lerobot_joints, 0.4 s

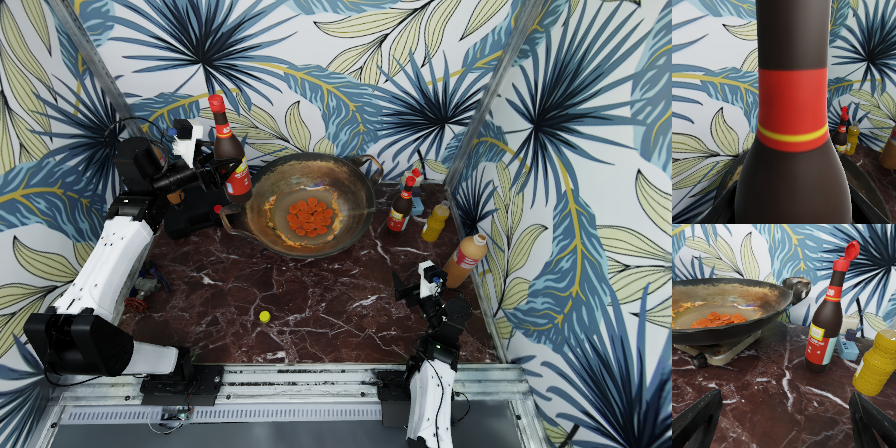R joints -24 27 3 21 -42 -6, 259 -289 181, 94 33 -7, 34 -94 6, 92. L joints -1 80 79 -3 48 2, 409 177 430, 66 -75 -3, -75 -66 2, 67. Camera -128 -67 902, 59 -2 -81, 2 -100 4
{"right_j1.pos": -23.6, "right_j2.pos": 27.2, "right_j3.pos": 2.6, "right_j4.pos": 20.6, "right_j5.pos": -42.1, "right_j6.pos": -6.3, "right_grip.pos": 99, "left_j1.pos": -0.6, "left_j2.pos": 79.7, "left_j3.pos": 79.3, "left_j4.pos": -2.5, "left_j5.pos": 48.1, "left_j6.pos": 2.3, "left_grip.pos": 72}

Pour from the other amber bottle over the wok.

{"right_j1.pos": -29.0, "right_j2.pos": 26.9, "right_j3.pos": 2.1, "right_j4.pos": 19.8, "right_j5.pos": -36.8, "right_j6.pos": -3.2, "right_grip.pos": 100, "left_j1.pos": 2.4, "left_j2.pos": 87.7, "left_j3.pos": 85.8, "left_j4.pos": 0.3, "left_j5.pos": 41.7, "left_j6.pos": 1.0, "left_grip.pos": 28}
